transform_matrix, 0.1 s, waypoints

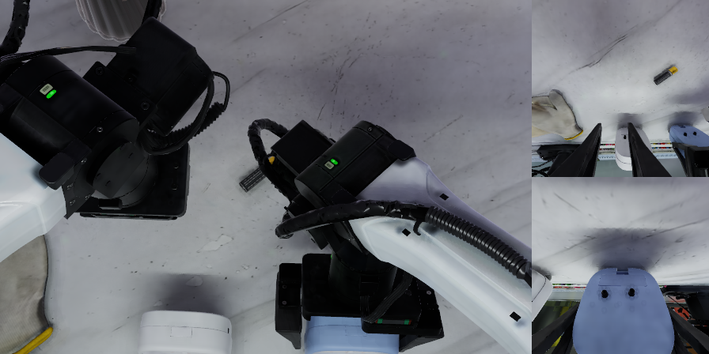R 129 -81 60, -57 0 -82, 0 -100 0, 94. L 258 122 111, 0 -1 -100, 0 -100 1, 35. Camera 154 0 753, 19 1 -98, 4 -100 0
right matrix: 0.819 0.005 -0.574 0.129 0.005 -1.000 -0.002 -0.081 -0.574 -0.001 -0.819 0.060; gripper: 0.094
left matrix: 1.000 0.000 0.002 0.258 0.000 -1.000 -0.011 0.122 0.002 0.011 -1.000 0.111; gripper: 0.035

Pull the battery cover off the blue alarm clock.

right matrix: 0.820 -0.001 -0.572 0.129 0.003 -1.000 0.005 -0.081 -0.572 -0.006 -0.820 0.060; gripper: 0.078
left matrix: 1.000 -0.003 -0.010 0.258 -0.003 -1.000 -0.012 0.121 -0.010 0.012 -1.000 0.112
